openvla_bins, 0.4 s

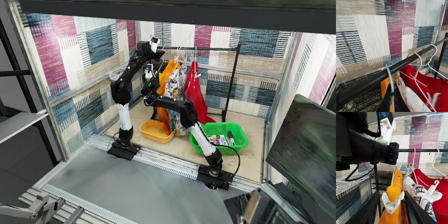R -90 -255 1365, 23 -73 64, 97 13 -20, 48. L -36 -415 1453, 72 -36 59, 68 49 -55, 3. Camera 969, 0 -85 -53

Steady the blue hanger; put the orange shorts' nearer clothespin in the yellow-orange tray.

128 128 128 129 128 128 112 128 128 128 128 128 128 0
